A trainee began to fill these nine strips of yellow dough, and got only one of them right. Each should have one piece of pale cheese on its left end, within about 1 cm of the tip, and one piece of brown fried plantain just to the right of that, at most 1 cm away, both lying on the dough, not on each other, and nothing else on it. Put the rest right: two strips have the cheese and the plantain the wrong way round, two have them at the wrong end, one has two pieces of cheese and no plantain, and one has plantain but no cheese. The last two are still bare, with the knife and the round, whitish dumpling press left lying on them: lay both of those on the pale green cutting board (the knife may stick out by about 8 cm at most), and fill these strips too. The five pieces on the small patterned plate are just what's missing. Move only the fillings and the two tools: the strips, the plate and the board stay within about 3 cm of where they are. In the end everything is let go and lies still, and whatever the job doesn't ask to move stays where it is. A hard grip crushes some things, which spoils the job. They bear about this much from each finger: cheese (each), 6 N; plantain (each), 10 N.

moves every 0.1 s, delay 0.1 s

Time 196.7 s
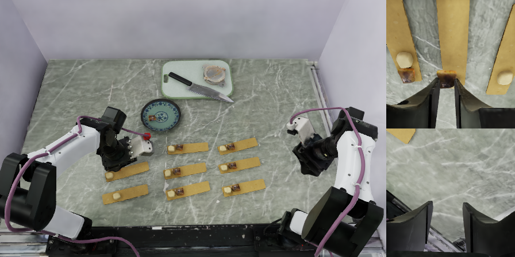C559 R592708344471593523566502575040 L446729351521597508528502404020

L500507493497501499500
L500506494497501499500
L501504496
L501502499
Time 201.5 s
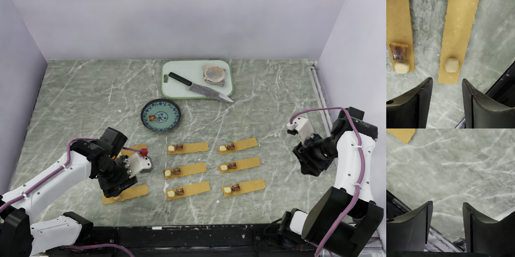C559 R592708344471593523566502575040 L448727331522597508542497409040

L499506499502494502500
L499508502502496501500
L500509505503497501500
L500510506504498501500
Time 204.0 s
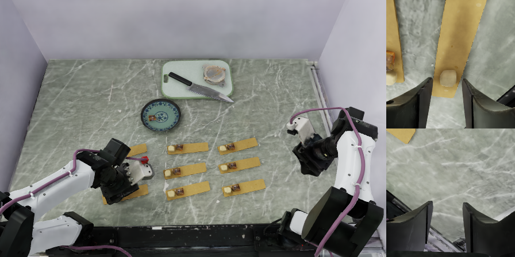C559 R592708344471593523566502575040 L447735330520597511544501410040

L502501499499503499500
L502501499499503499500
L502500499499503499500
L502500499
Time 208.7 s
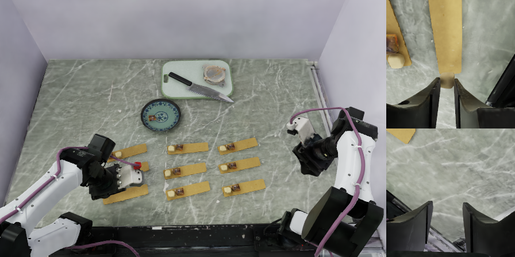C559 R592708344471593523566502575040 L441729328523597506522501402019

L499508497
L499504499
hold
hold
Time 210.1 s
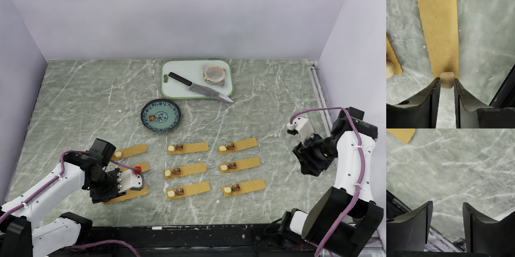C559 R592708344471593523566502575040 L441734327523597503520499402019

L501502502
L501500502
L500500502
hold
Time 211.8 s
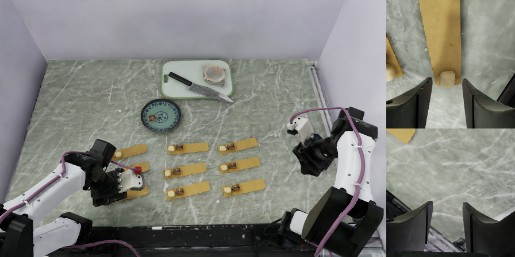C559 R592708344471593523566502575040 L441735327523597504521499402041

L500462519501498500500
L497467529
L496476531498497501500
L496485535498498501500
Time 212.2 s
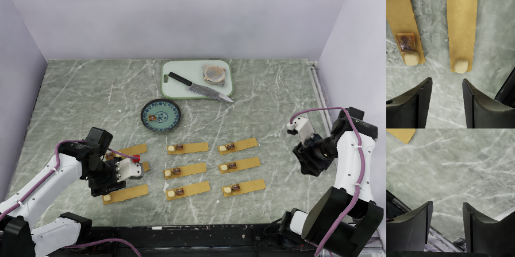C559 R592708344471593523566502575040 L441726334524597507523502403041

L496490538499499500500
L497490543501499500500
L497492548502498499500
L498494550
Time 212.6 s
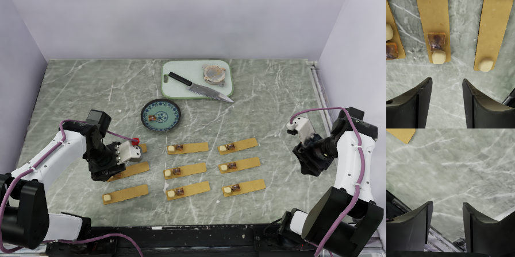C559 R592708344471593523566502575040 L439725345522598503527497404041

L498495549503499499500
L500494538504499499500
L501497532504500499500
L501498527504499499500
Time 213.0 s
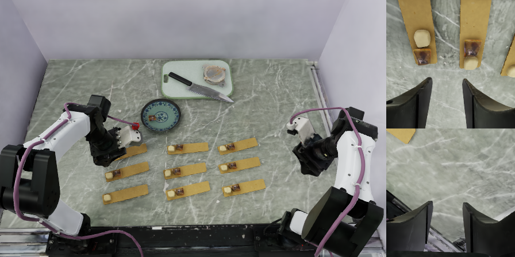C559 R592708344471593523566502575040 L438726357522598503529497404041

L500500527503499499500
L500500526503499499500
L501497522503500499500
L502498516504500499500
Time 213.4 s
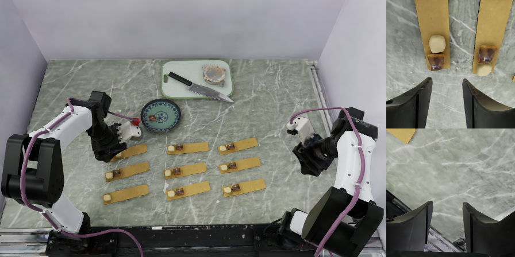C559 R592708344471593523566502575040 L437728362522598503530496405041

L502499512504500500500
L502501509503500500500
L501504507
L501507504
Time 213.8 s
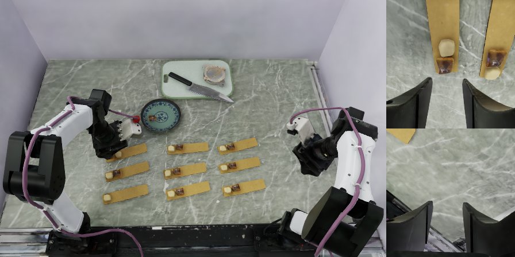C559 R592708344471593523566502575040 L438729365522597505530498405041

L501507503
L501505501
L500503500
hold
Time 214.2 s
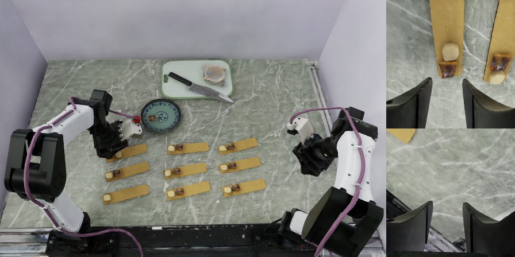C559 R592708344471593523566502575040 L438730366522597506530499405041

hold
L500501498
L500501498
L500501498
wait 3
L500504500
L500507500
L500510500
L500510501
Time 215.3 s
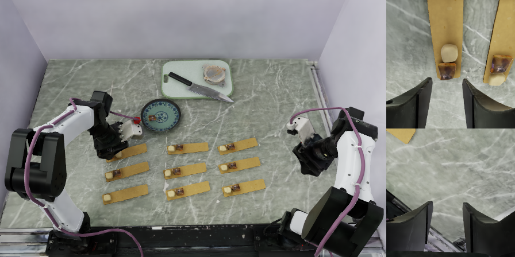C559 R592708344471593523566502575040 L438732365522597505530498405041

L500510502
L500509503
L500507504
L500503504
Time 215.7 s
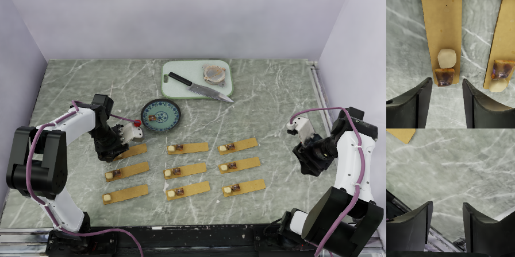C559 R592708344471593523566502575040 L438735365522597504530497405041

L500501504
L500500503
L500500502
hold
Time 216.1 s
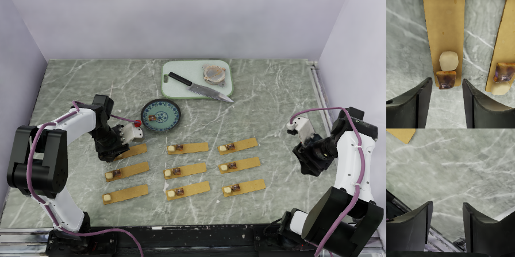C559 R592708344471593523566502575040 L438736365522597505530498405041

hold
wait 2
L499500500500500500495
L499500500500500500495
L500499500500500500495
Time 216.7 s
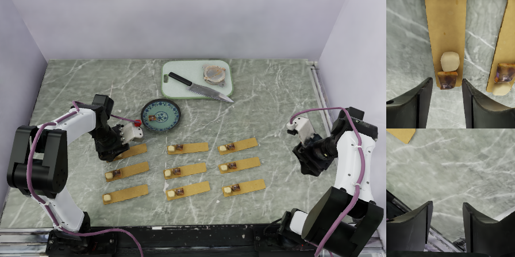C559 R592708344471593523566502575040 L438736366522597506530499405038

L499500500500500500495
L499500500500500500495
L499500500500500500495
L499500500500500500495
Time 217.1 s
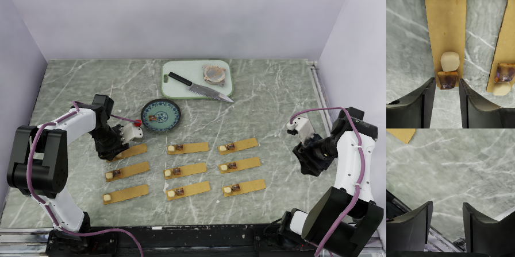C559 R592708344471593523566502575040 L438736366522597506530499405032

L500500500500500500495
L500500500500500500495
L500500500500500500495
L500500500500500500495
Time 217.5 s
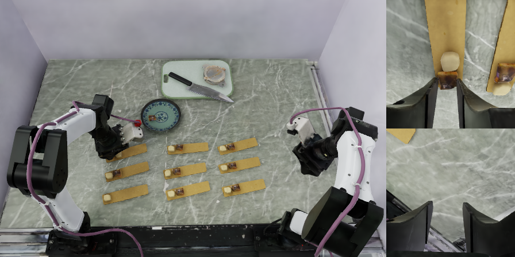C559 R592708344471593523566502575040 L438736366522597506530499404025

L500500500500500500495
hold
hold
hold
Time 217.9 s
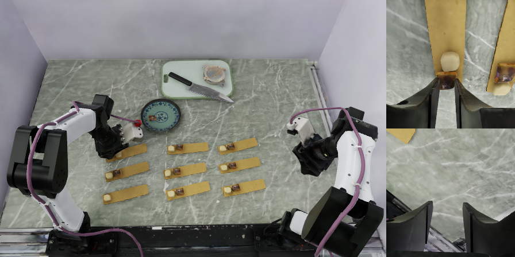C559 R592708344471593523566502575040 L438736365522597505530499404021

hold
L500493500
L500487500
L500475500
L500462501
L505456491502502500500
L509456478503503499500
L511463467502503500500
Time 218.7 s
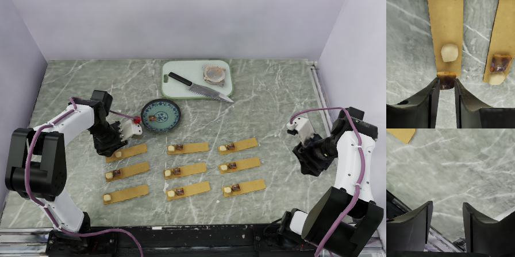C559 R592708344471593523566502575040 L438728365523597507529500404021

L514476457500503500500
L515489449497503500500
L515496446496502501500
L515498448497501501500
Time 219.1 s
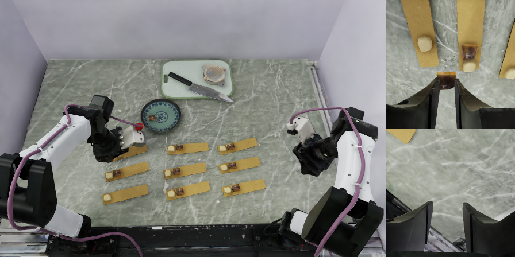C559 R592708344471593523566502575040 L442723354524597507524501403021

L515499451498501501500
L513501454
L508501466
L505504473499497501500
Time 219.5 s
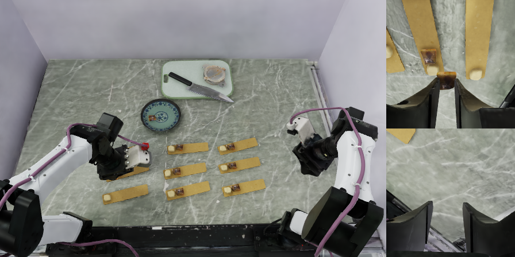C559 R592708344471593523566502575040 L447723340524597505519500402021

L503508479499497501500
L503510480
L505508485501499501500
L505504492503498500500
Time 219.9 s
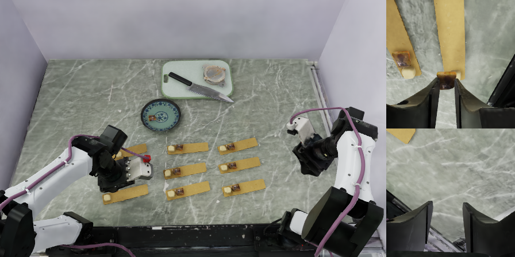C559 R592708344471593523566502575040 L448726331523597501519497402021

L504504498503498500500
L503505502503498500500
L502507503503498500500
L502508503503498500500
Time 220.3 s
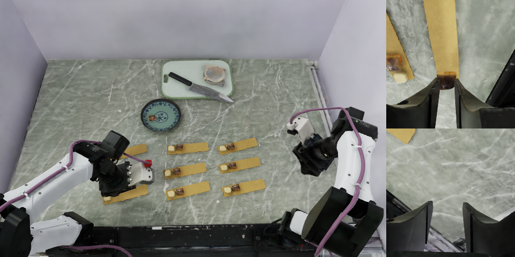C559 R592708344471593523566502575040 L448728329523597502519497402021

L502509503
L502507503
L502504503
L502502503
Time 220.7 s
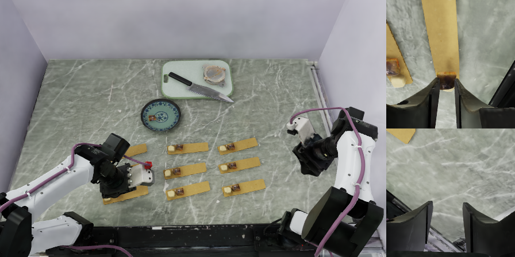C559 R592708344471593523566502575040 L448731329523597503519498402021

L502500503
L502500502
hold
hold
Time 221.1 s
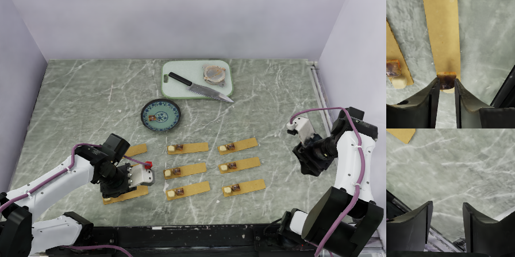C559 R592708344471593523566502575040 L448731330523597503519499402021

hold
hold
hold
hold
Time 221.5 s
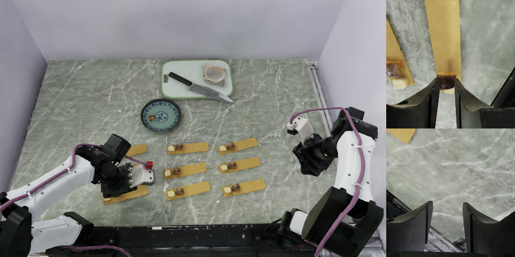C559 R592708344471593523566502575040 L449731330523597504520500402021

hold
L499504500
L499507500
L499509500499501500500
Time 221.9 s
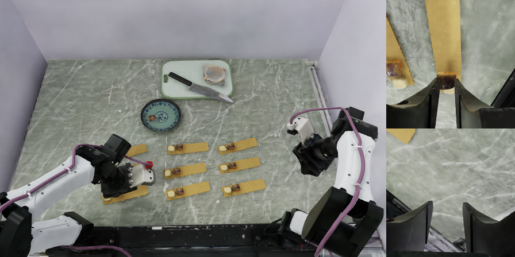C559 R592708344471593523566502575040 L449731330523597504521500402021

L499509501
L499508502
L499508502501502499500
L500505502
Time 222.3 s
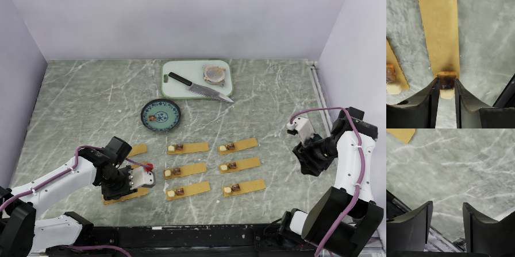C559 R592708344471593523566502575040 L448735329522598503521498402021

L500503502
L501501503
L500500502
hold
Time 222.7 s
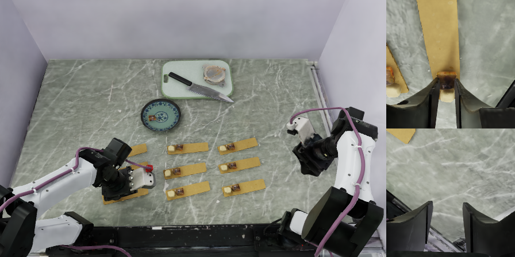C559 R592708344471593523566502575040 L448736329522597504520499402021

hold
hold
hold
hold
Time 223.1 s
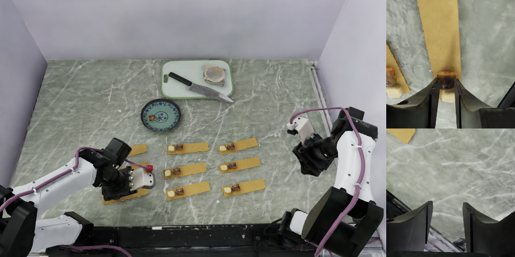C559 R592708344471593523566502575040 L448736330522597504519500402021

hold
hold
hold
L501500499500500499520
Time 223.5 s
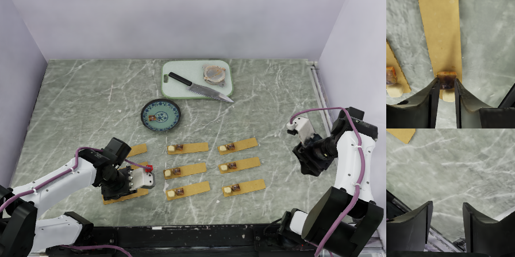C559 R592708344471593523566502575040 L448736330522597504518500402021

L501500499500500499520
L501500500500500499515
hold
hold
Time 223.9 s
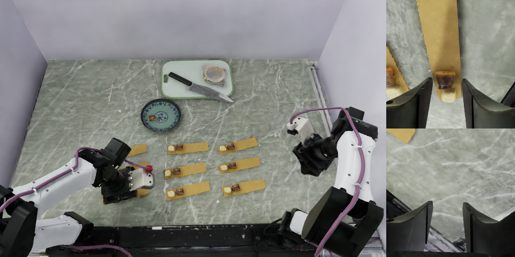C559 R592708344471593523566502575040 L448736329523597503519499402040

hold
L501499501
L501493501
L501487501
L501475502500499500500
L501465503
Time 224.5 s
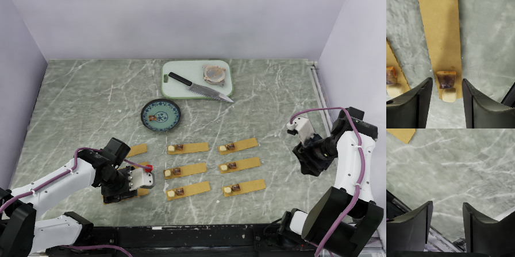C559 R592708344471593523566502575040 L448735330523597504519500402040

L499463517499495500500
L496469527499492501500
L494478530497490502500
L494487534497491502500
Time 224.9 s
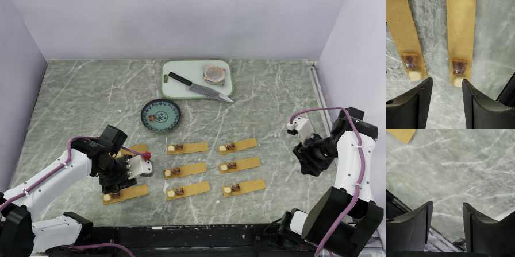C559 R592708344471593523566502575040 L448725336524597507524501403040

L495491538498492502500
L494493543499491501500
L495496546499491501500
L496498548500491501500
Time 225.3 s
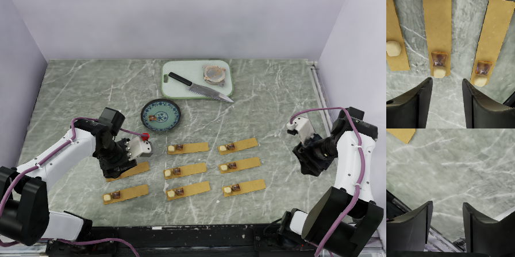C559 R592708344471593523566502575040 L447724347522597507534499406040

L497499547501491500500
L499498536502494500500
L499499531503494500500
L499501527502494500500
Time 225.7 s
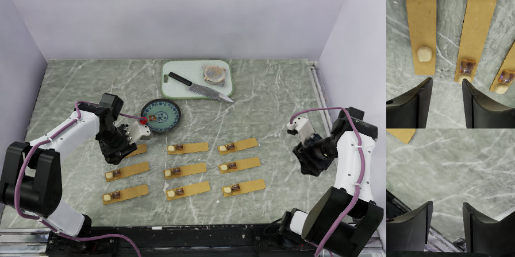C559 R592708344471593523566502575040 L445725359522597507541497409040

L499503528502493500500
L499504527502493500500
L500501522502494500500
L501501516502496501500
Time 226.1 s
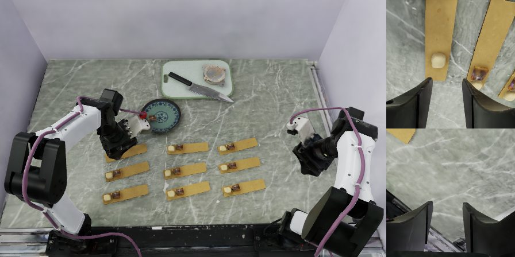C559 R592708344471593523566502575040 L445727364521597507544497410040

L501502513502497501500
L501505510502497501500
L500507509502497501500
L500509507
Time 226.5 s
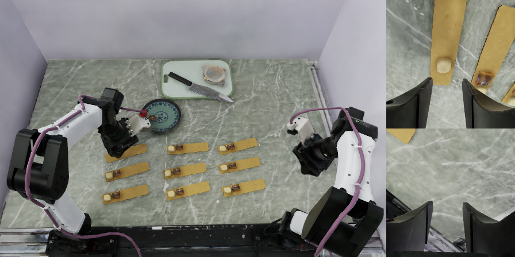C559 R592708344471593523566502575040 L445728366522597509545498411040

L499510504
L498509501
L498507499498498502500
L498505500
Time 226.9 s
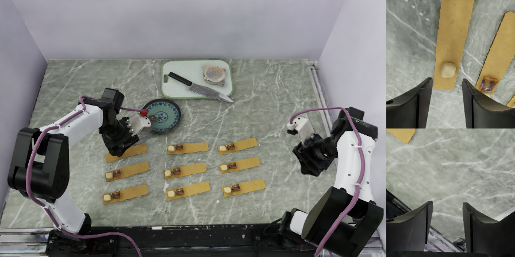C559 R592708344471593523566502575040 L445730368522597511546500411040

L498505499
L498505499
L498503500
L498502501
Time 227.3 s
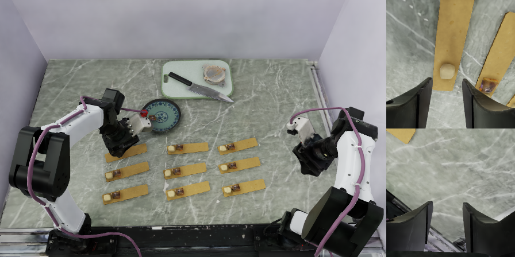C559 R592708344471593523566502575040 L445731367522597510546499411040

hold
hold
L500499501
hold
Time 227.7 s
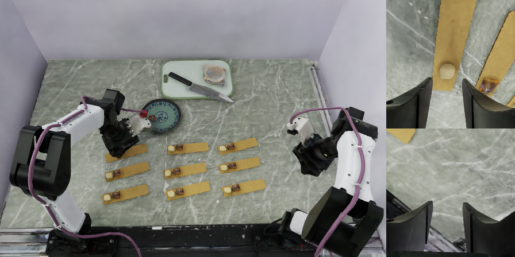C559 R592708344471593523566502575040 L445731367520597509547498412040

L501498501
L501498501
L501498501
L501498501
hold
L501501501501506499500
L501504500501512499500
L501507500501512499500
L502510499500510499500
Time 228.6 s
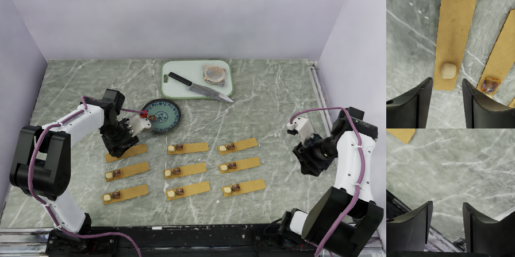C559 R592708344471593523566502575040 L444731368520597510543500410040

L502513498499507499500
L503515496498505499500
L502514494498504499500
L502511494498503498500
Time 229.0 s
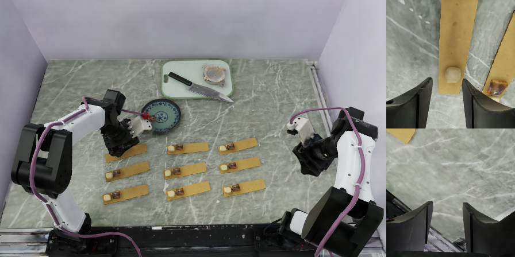C559 R592708344471593523566502575040 L445733369520597510540501408040

L502508494499502498500
L502507494499502498500
L502507493498503498500
L502506494498502498500
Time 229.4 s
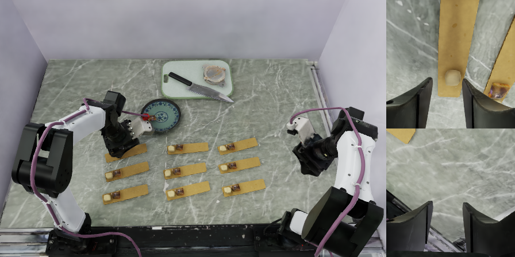C559 R592708344471593523566502575040 L444735368520597510539501408040

L503504495498502498500
L502503496
L502502497
L501501498
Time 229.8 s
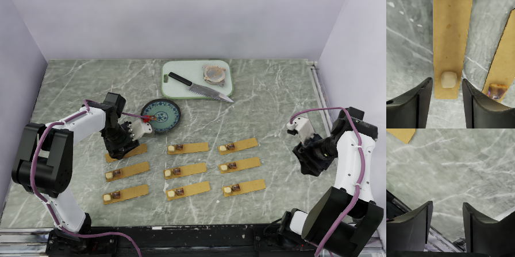C559 R592708344471593523566502575040 L445735367522597508538500408040

hold
hold
hold
L499500500500500501495
L499500500500500501495
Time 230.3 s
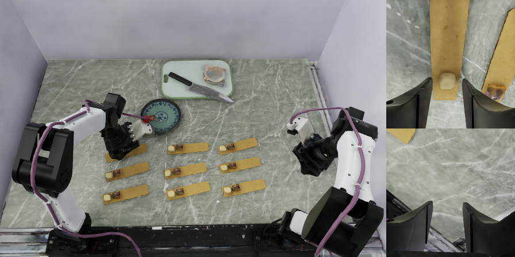C559 R592708344471593523566502575040 L445736367522597508538499407040

L499500500500500501495
L499500500500500501495
L499500500500500501495
L499500500500500501495
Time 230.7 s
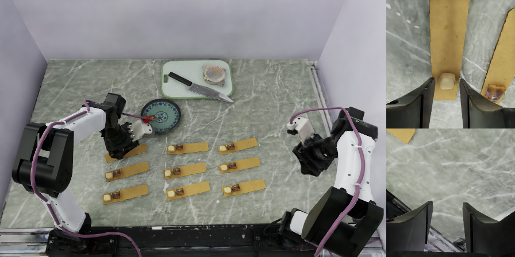C559 R592708344471593523566502575040 L445736367522597508538499407031

L499500500500500501495
L499500500500500501495
L499499500500500501495
L499500500500500501495
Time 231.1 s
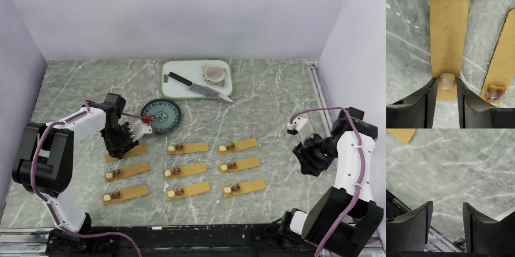C559 R592708344471593523566502575040 L445736367522597508538499407026

L498500500500500501495
L498499501500499500495
L499499500
L500499500
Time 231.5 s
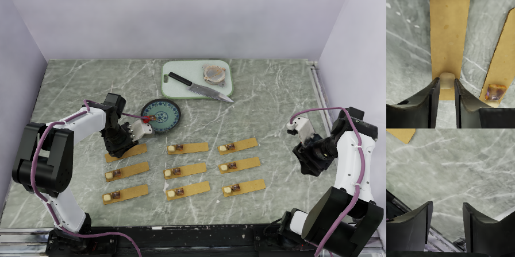C559 R592708344471593523566502575040 L445736367522597508538499407020

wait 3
L500493501
L500487501
L500474501501502500500
L499461502501503500500
L491465502503505500500
